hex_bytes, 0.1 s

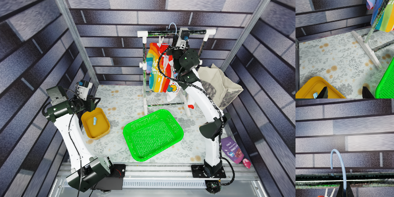R 146 274 630, -10 -44 89, 99 2 12, 4. L -280 515 407, 32 53 79, 94 -4 -35, 47. Camera 865, 1 78 62, 100 -2 0

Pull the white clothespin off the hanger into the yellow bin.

81E7FF8017FC817809FFF81C80F7F87F88218147F3
